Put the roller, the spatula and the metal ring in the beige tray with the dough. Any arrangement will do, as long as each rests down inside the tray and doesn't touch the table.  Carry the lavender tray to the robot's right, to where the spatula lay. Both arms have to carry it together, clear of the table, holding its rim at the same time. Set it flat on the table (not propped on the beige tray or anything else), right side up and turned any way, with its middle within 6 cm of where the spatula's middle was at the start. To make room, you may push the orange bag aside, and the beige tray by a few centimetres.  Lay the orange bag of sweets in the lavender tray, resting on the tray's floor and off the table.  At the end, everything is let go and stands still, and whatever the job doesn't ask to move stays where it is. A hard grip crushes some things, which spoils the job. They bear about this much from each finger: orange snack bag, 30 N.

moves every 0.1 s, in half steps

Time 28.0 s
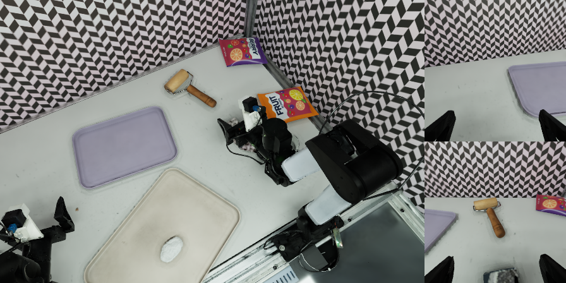C562 R513676368443518580582502557093 L391674297472515595596502528093

R489504512494496494495
R477506524487494490495
R458508545478488483488
R447510557473484478490
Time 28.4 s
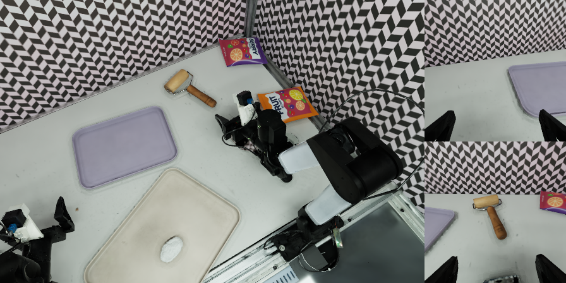C562 R508676373442525578581503559082 L391674297472515595596502528093

R458514543475486479495
R458534538471486474491
R458556538465484469491
R458550538467486472495
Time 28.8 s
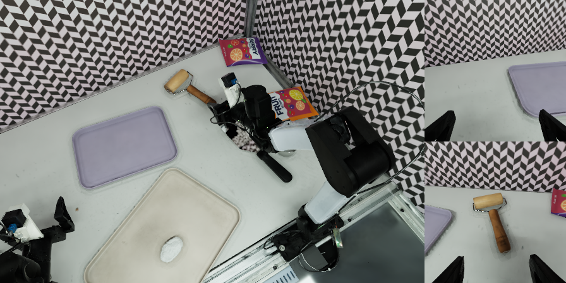C562 R502676381441537572578502563071 L391674297472515595596502528093

R453540542470484472491
R451538541468482471491
R456538537472484473494
R453538535470482472490
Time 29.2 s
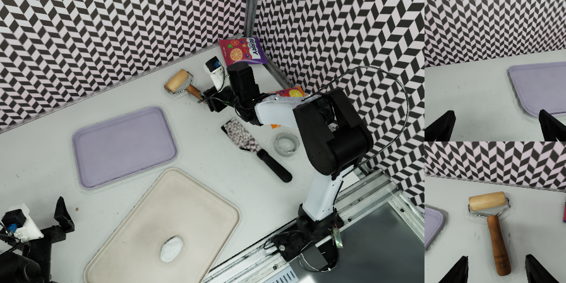C562 R494679392443553563574500567060 L391674297472515595596502528093

R455542527470482472491
R453538526470482472495
R469532506477486480500
R476532498476486477500
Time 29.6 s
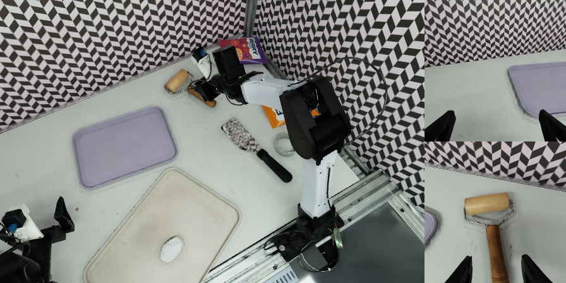C562 R488681399446565554571500571053 L391674297472515595596502528093

R479532497476486477500
R473526508478484478500
R477522503480486479500
R482524495478486478500
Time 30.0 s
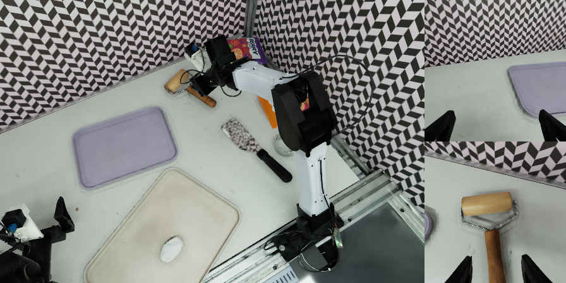C562 R485683403450573546568499574053 L391674297472515595596502528093

R484524491476484477500
R485526489475484475500
R490526485478486478500
R494526483477486476500
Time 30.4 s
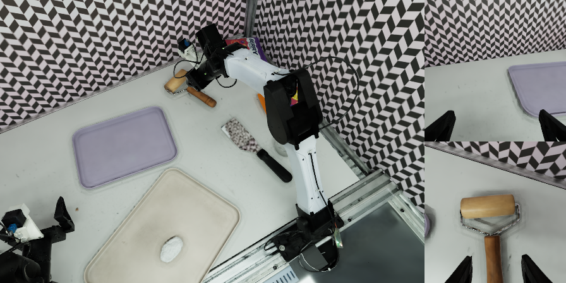C562 R482683405455581538564499577053 L391674297472515595596502528093

R496528482477486476500
R497524485481488480500
R503524479486492485500
R506524473488494489500
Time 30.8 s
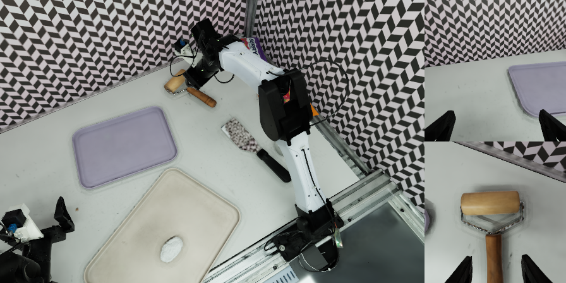C562 R481684405459585532561500579053 L391674297472515595596502528093

R502518480493496492500
R498514487496496495500
R497514489496496495500
R498512492496496495500
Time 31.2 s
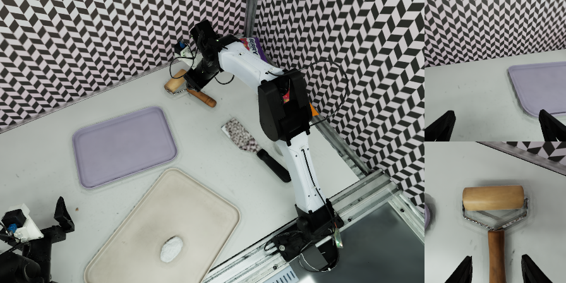C562 R482685403461587529560500580053 L391674297472515595596502528093

R498510495
R498504499
hold
R498494503
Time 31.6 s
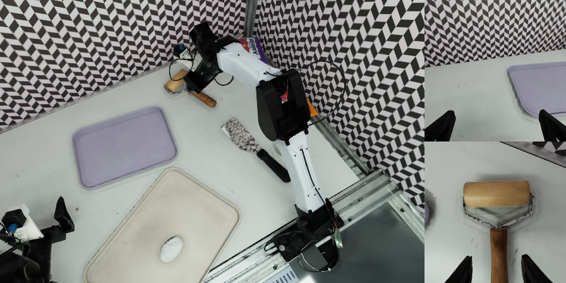C562 R482687403462588527559501581053 L391674297472515595596502528093

R498494503
hold
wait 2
R499514502502500501500
R498530503503502502500
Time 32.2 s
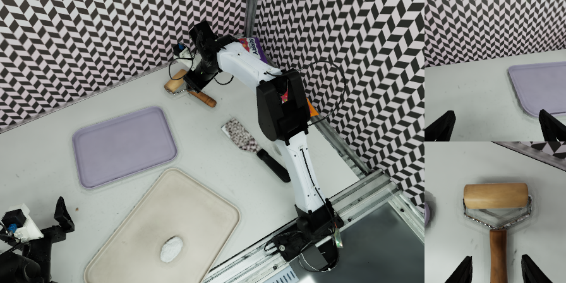C562 R482686403461588528559500581053 L391674297472515595596502528093

R497546505
R498554503
R494546506503502502500
R494540506
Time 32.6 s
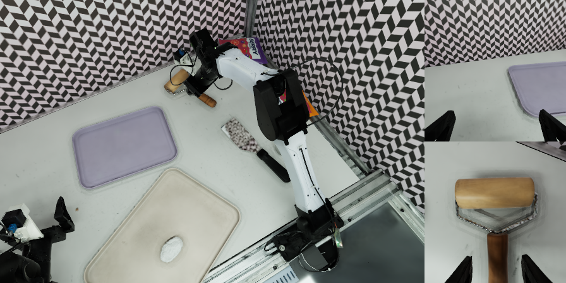C562 R481692403461588529559500581053 L391674297472515595596502528093

R498538503
R498534503
R499532502
R500530500501502503500
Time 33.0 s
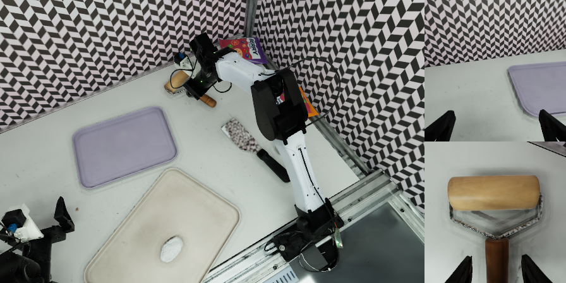C562 R481696404461587530559499581053 L391674297472515595596502528093

R501530498
R501532498
R500524500
R501520498
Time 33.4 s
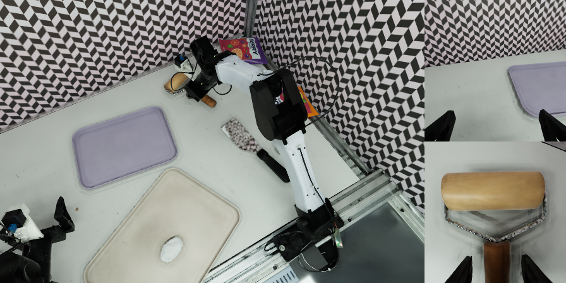C562 R481698404460587531559498581053 L391674297472515595596502528093

R502518497
R503516495
R503516495
R503516495
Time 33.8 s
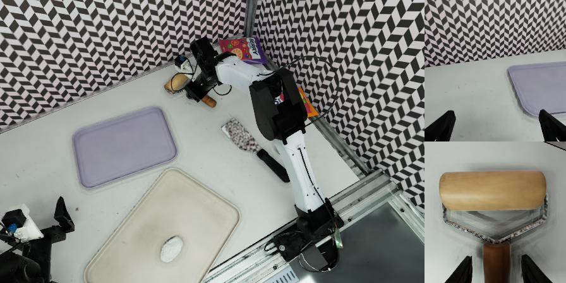C562 R481699404460586531559498581053 L391674297472515595596502528093

R503512495
R501506498
hold
hold
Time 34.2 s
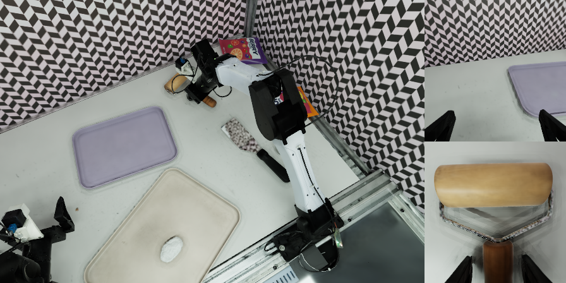C562 R481700404461587531560499580053 L391674297472515595596502528093

R500500500499500502460
R500500500500500500460
R501500498500500500474
R501500498500500500484
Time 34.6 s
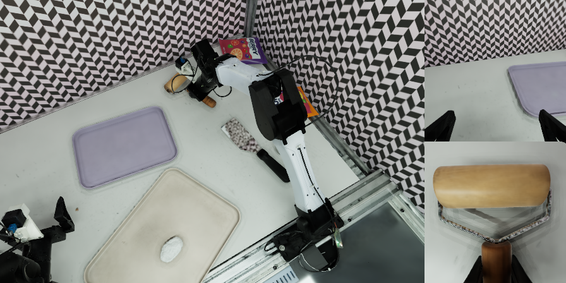C562 R481700404460586531560499580027 L391674297472515595596502528093

R501500498500500500484
R501500498500500500484
R501488498
R501476498
R501448498
R502422497
R502400497
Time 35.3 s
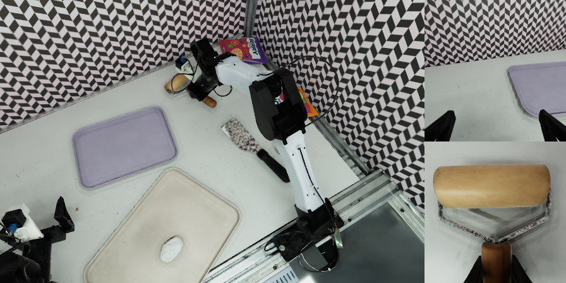C562 R482699403462588529560500580027 L391674297472515595596502528093

R499384502
R495392509507500504490
R494406510509500508490
R496424507509500508490
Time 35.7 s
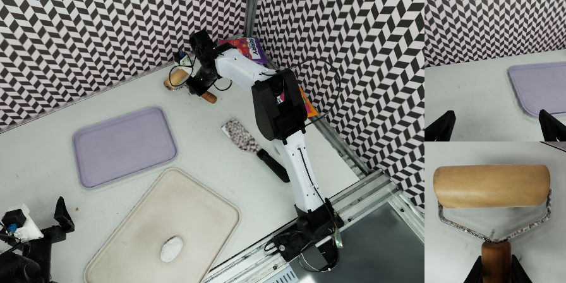C562 R482694403463589527560501580027 L391674297472515595596502528093

R497432505509500505490
R495430509509500508490
R494428510511500509490
R492430514513500510490
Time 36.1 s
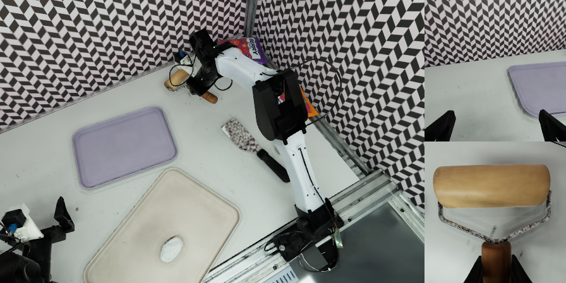C562 R482693402464590526560501580027 L391674297472515595596502528093

R490440513511500509490
R491460511509500505490
R497492505
R501516498
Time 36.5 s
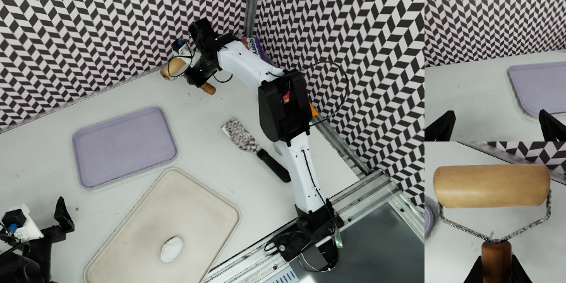C562 R481682404460586532560498580027 L391674297472515595596502528093

R503522495
R502522497
R502522497
R502520497
R502520497
R502520497
R502520497
R502518497
R501516498
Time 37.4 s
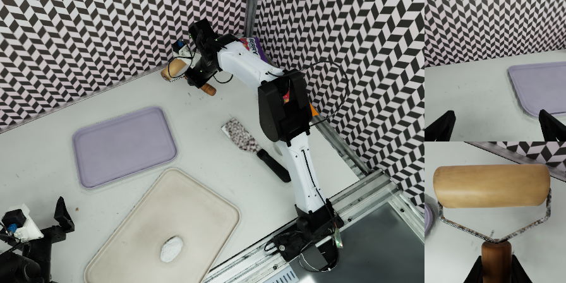C562 R481683404460586531560499580027 L391674297472515595596502528093

R500512500
R500510500
R500506500
hold
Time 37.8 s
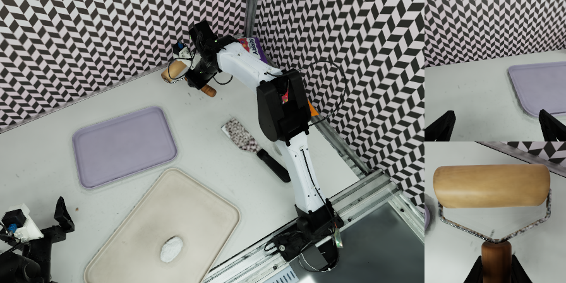C562 R481685404461587530560499580027 L391674297472515595596502528093

hold
hold
R500498484502496501490
R500498468502494501490
R501492441502490501490
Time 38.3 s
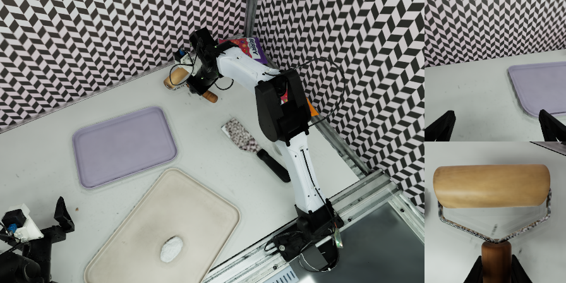C562 R483693399464590525560501580027 L391674297472515595596502528093

R493458427508486507490
R485426450516488512490
R477412455522488515490
R479422451521488516490
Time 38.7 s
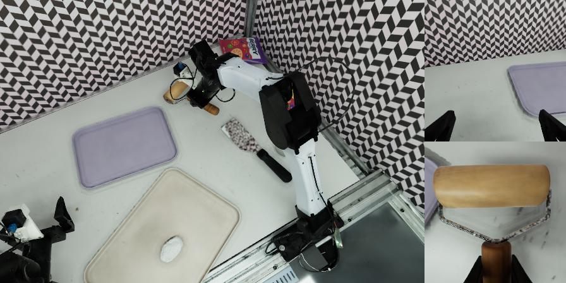C562 R483691387463590523556502583027 L391674297472515595596502528093

R488444431515488511490
R491452422511486509490
R488452424513488510490
R489450425515488511490
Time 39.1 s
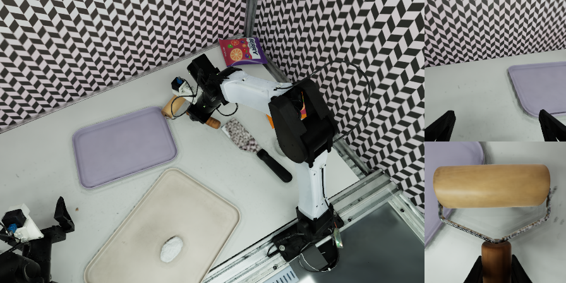C562 R483691372461590520550502587027 L391674297472515595596502528093

R488450427515490511490
R490450428514490512490
R490454428512492511490
R493458427512492511490
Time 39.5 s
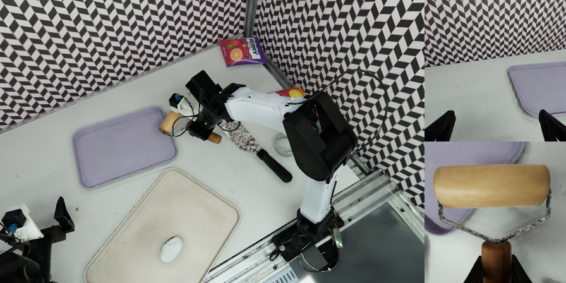C562 R483689357459589518544502590027 L391674297472515595596502528093

R491460426510494510490
R491462426510494510490
R491462456510496510490
R492464457508496509490
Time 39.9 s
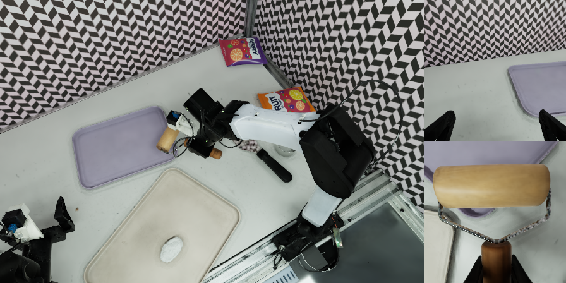C562 R483688345457589517539501592027 L391674297472515595596502528093

R494466450508496509490
R496470429509494508490
R494468446508496509490
R494468450508498509490
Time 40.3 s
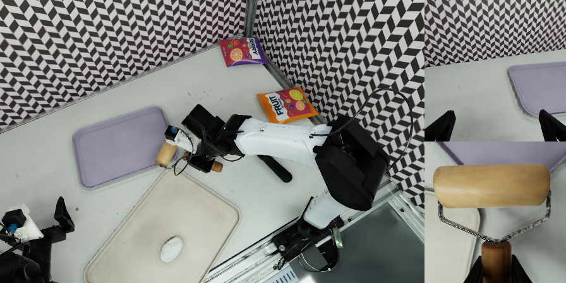C562 R483688334457589515534501594027 L391674297472515595596502528093

R495470449508498509490
R499472433507496508490
R495472447507496508490
R496472450506498510490
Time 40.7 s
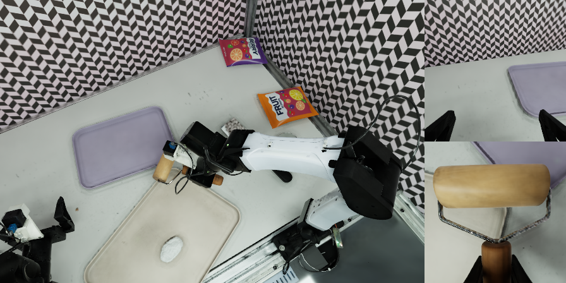C562 R483687323455588514530501595027 L391674297472515595596502528093

R498478446505500507490
R500480427505498507490
R497478448505498507490
R498492455504502509490
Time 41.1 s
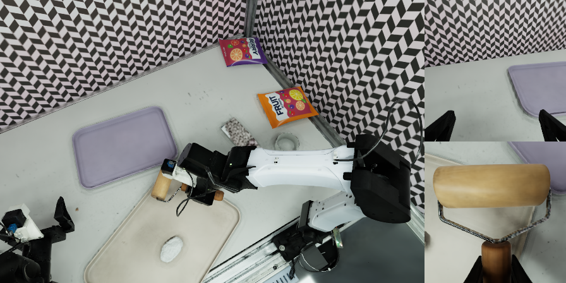C562 R483687311454588512526501597027 L391674297472515595596502528093

R499508458503504506490
R500518452503504506490
R492506461504502509490
R486504485507506513490
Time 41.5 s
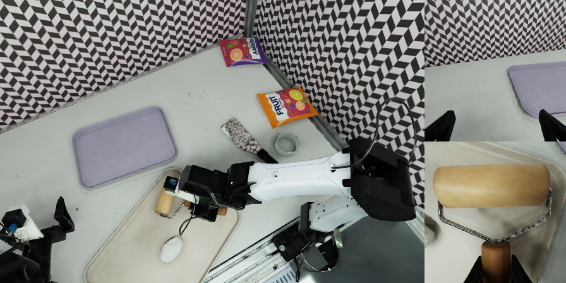C562 R485693302457590510524501597027 L391674297472515595596502528093

R482504504506506515490
R483510506507506513490
R483510506506504510490
R483508506506504510490
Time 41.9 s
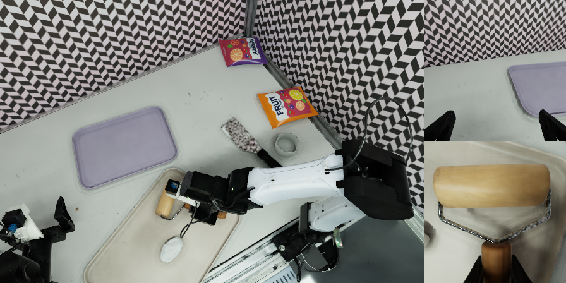C562 R485697301455589512526500597027 L391674297472515595596502528093

R483504506504502509490
R484504507504502509490
R484502507504502509490
R486502508504502509490
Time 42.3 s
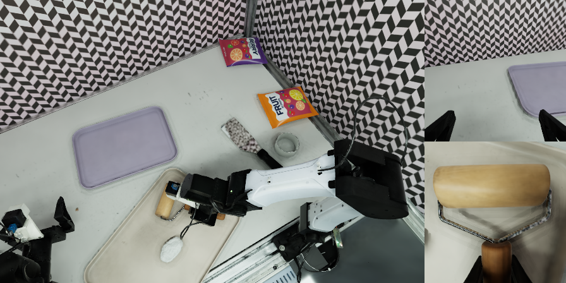C562 R485699301454588512526501596027 L391674297472515595596502528093

R486502508505502507490
R489500508503502506490
R493500505
R497500505
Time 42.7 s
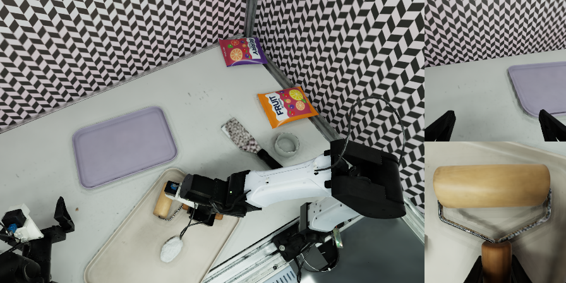C562 R483699302452587513526501596027 L391674297472515595596502528093

R499500506
R500498504503502502514
R500498504503502502514
R500498504502502501511
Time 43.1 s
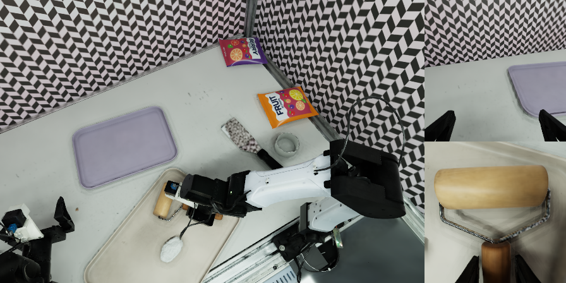C562 R483699302451586513527500596039 L391674297472515595596502528093

hold
hold
hold
hold
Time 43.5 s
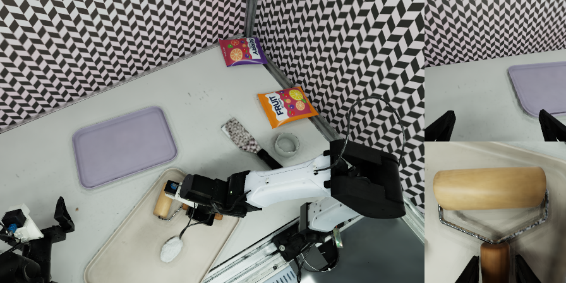C562 R483699302451586514527500596039 L391674297472515595596502528093

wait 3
R503484499
R503468499
R509436505499502497500
R510408510498506495500
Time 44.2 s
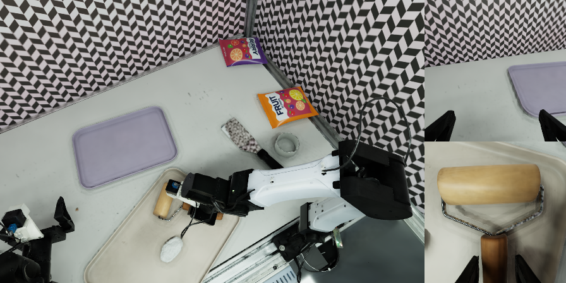C562 R485697302453587514527500596039 L391674297472515595596502528093

R529410526498512492500
R556432536496516486500
R584462543495520476500
R594484541491518474506
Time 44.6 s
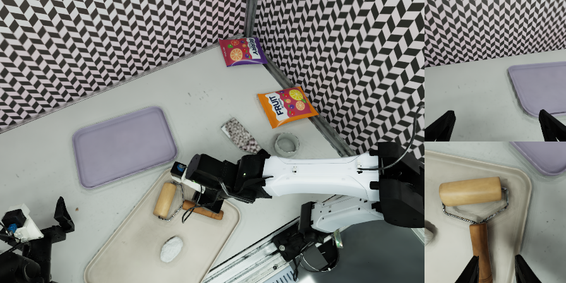C562 R489685307455588517535500594039 L391674297472515595596502528093

R589488541492516477506
R587490542491514479500
R561494523493504484500
R560496520492502486500
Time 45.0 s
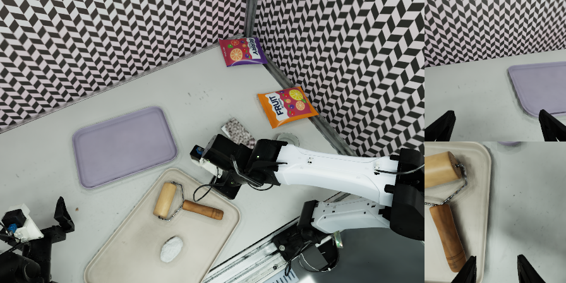C562 R503684316468593520548498588044 L391674297472515595596502528093

R561494525491504488500
R573492534489508487500
R554492522492502491500
R555494517490500490506
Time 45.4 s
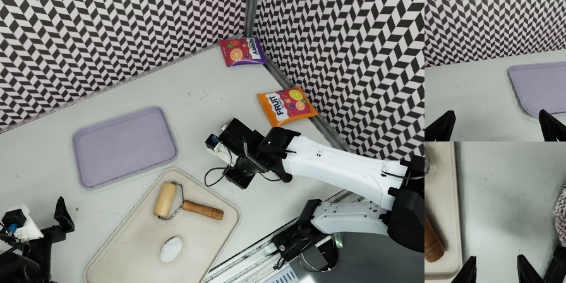C562 R514684322475595519555498584046 L391674297472515595596502528093

R557492521490500490506
R571490533488506489500
R551488524491502492500
R547486522492500493500
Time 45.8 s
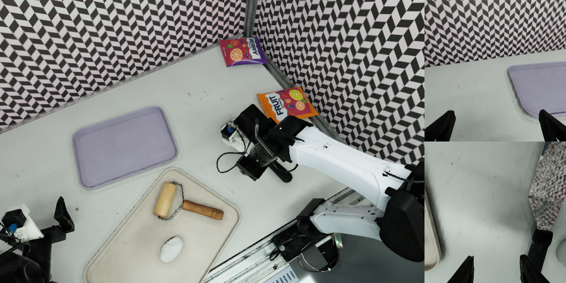C562 R524685328483597517562497579050 L391674297472515595596502528093

R549488523491498492500
R557490530489502491500
R548490525488500493500
R537492516486500492500
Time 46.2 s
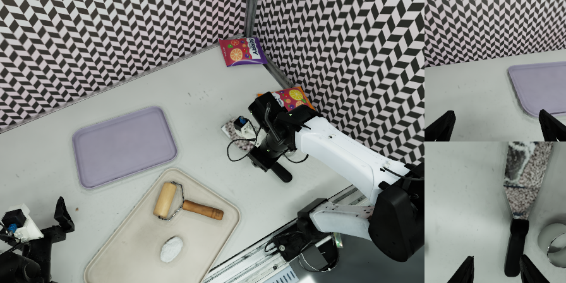C562 R533684334488598515567497575050 L391674297472515595596502528093

R528492511486502492500
R525492509486504492500
R523492508488504493500
R520492505488506493500
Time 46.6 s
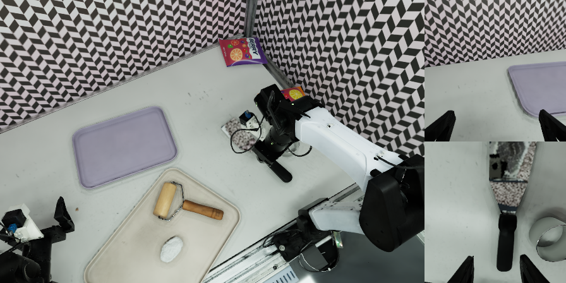C562 R537684337492599511570498571050 L391674297472515595596502528093

R519492504486508492500
R519492504486510492500
R517492503486510492500
R517492503487510490500
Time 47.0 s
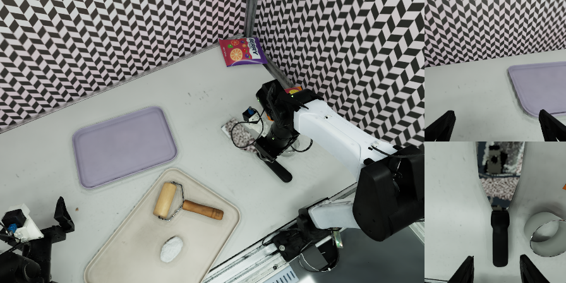C562 R540684338496600507573498568050 L391674297472515595596502528093

R515492502487512490500
R512494500490510494500
R509494496491508495500
R507492492492504498500
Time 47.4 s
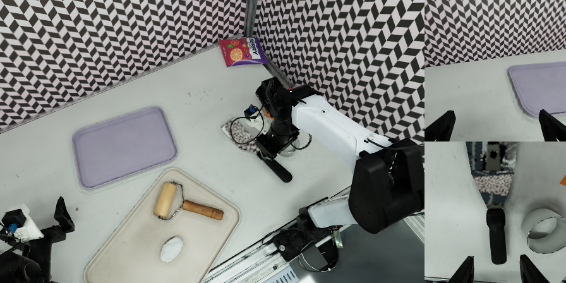C562 R541684339499600504576498565050 L391674297472515595596502528093

R504492493494502499500
R503492495494502499500
R502492497
R502494497
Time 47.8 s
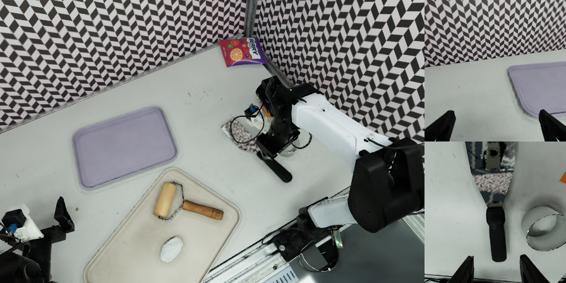C562 R541684339499600503576498565050 L391674297472515595596502528093

R502498497
R503500495
hold
hold
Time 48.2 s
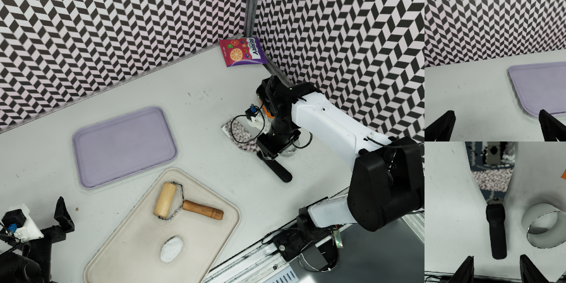C562 R541684338500600501577499564050 L391674297472515595596502528093

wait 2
R500518500
R503536499500496500500
R504556497
R506568494
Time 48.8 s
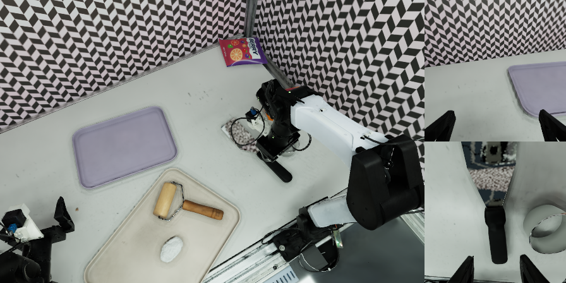C562 R542687338500600501577499564050 L391674297472515595596502528093

R504560497502494501500
R500550504503494502500
R498542508505494503500
R497538505503494502500
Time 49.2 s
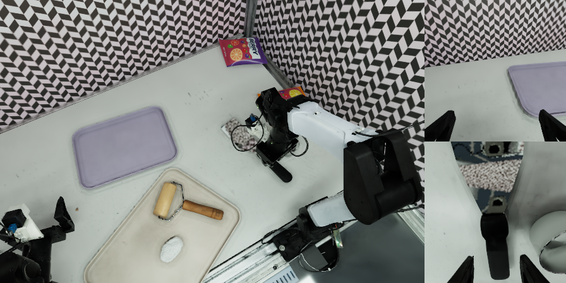C562 R543694337501600500577499564050 L391674297472515595596502528093

R499534502502494501500
R500530500502494501500
R501524498501494503500
R500524496
